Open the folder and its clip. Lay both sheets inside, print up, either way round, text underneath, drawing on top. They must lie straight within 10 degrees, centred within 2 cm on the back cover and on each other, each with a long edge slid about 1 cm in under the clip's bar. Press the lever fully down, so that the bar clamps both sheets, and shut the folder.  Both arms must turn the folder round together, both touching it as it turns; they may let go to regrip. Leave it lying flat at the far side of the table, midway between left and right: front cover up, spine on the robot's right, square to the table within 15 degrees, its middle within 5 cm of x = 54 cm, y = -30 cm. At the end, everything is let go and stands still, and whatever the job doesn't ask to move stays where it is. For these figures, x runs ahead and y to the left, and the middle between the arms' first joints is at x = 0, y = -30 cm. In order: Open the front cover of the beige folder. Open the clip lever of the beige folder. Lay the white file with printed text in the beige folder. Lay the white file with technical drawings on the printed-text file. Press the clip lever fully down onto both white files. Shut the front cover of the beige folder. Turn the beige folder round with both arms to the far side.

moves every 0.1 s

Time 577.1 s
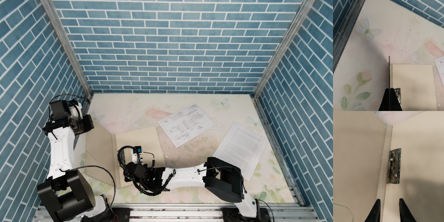C551 R456706339442558558581548534025 L413674377509577563592470524003

R496521502505497491500 L511511495497504494499
R499520501505497490500 L510511495497504495499
R500518501505497490500 L509510495496503496499
R500518501505497490500 L509510495496503496499
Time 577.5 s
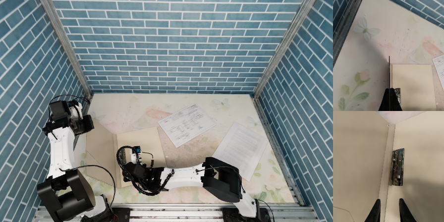C551 R455706339442557558581548534025 L414675377511577563592468523003

R501518501505497490500 L509510495496503497499
R502520501505498490500 L507509495496502497499
R503519500504498490500 L506509494496501497499
R503513500503498492500 L504508494496501498499
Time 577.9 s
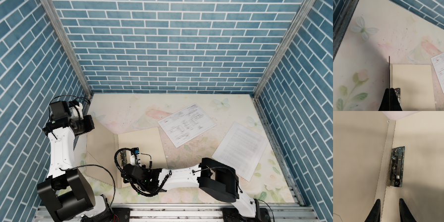C551 R454711339445559558583542536025 L415675377513576563592467521003

R503504501502498495500 L503508494496500498499
R502499501 L502508494496500499499
R501498501 L502508494496500499499
R501498501 L502507494496500499499
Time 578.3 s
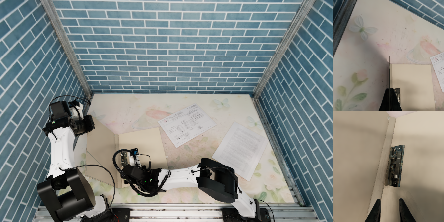C551 R455712339446560558584538538025 L415675377514576563592466520003

R500498501 L501507494496499499499
R500497501 L501507494496499499499
R500497501 L501507495496499499499
R500497501 L501507495496499499499
R500497501 L501507495496499499499
R500498501 L501507495496499499499
R500497501 L501507495496499499499
R500498501 L501507495496499499499
R499498500 L501507495496499499499
R499498500 L501507495496499499499
R499498500 L501507495496499499499
R499498500 L501507495496499499499
R499498499 L501507495496499499499
R494503501500500501514 L501507495496499499499
R488509502 L501507495496499499499
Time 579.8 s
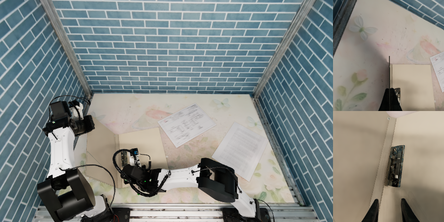C551 R454711339445560559584539538034 L415675377514576563592466520003

R484514504500500501496 L501507495496499499499
R484525504500500499489 L501507495496499499499
R491530503500500497493 L501507495496499499499
R495528503500500497500 L501507495496499499499
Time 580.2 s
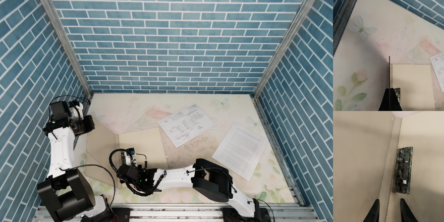C551 R450713340445559559583540538027 L415675377514576563592466520003

R495522505 L501507495496499499499
R495516505 L501507495496499499499
R495517505 L501507495496499499499
R497519506 L501507495496499499499
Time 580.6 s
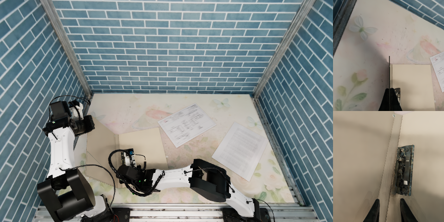C551 R449715341445559559583540538027 L415675377514576563592466520003

R497520507 L501507495496499499499
R497520508 L501507495496499499499
R497520507 L501507495496499499499
R497519506 L501507495496499499499
